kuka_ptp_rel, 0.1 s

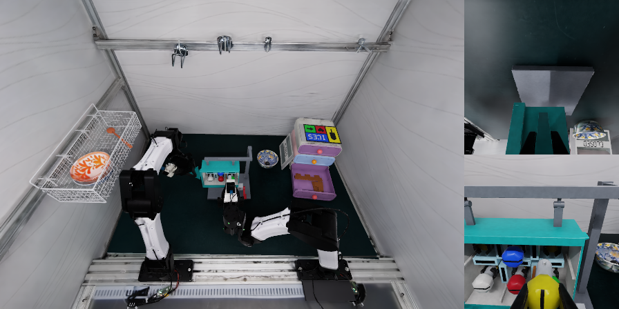R joints 72 114 55 59 69 1, 285 62 184, 100 4 -1, 4 -100 0, 25. L joints -2 111 97 -77 25 -92, 365 227 145, -2 -42 -91, 100 0 -2, 10. Camera -125 64 865, 64 -2 -76, -1 -100 1

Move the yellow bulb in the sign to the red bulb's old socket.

R: PTP_REL {A1 0.56, A2 1.52, A3 2.80, A4 -1.48, A5 1.05, A6 0.47}
R: GRIP(13.5)
L: GRIP(0.0)
